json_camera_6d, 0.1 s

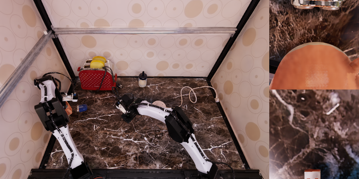R -50 192 972, -26 44 86, 64 -59 49, 13. L -472 116 956, 0 65 76, 30 73 -62, 27. Camera 885, 1 -64 -77
{"right": {"position": [-0.050, 0.192, 0.972], "rotation": [-0.725, -0.677, 0.131, 0.640, -0.590, 0.493], "gripper": 0.013}, "left": {"position": [-0.472, 0.116, 0.956], "rotation": [0.953, -0.230, 0.198, 0.304, 0.726, -0.617], "gripper": 0.027}}

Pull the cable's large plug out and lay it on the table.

{"right": {"position": [-0.050, 0.192, 0.972], "rotation": [-0.723, -0.679, 0.130, 0.641, -0.588, 0.493], "gripper": 0.000}, "left": {"position": [-0.473, 0.119, 0.958], "rotation": [0.953, -0.231, 0.197, 0.304, 0.719, -0.625], "gripper": 0.000}}
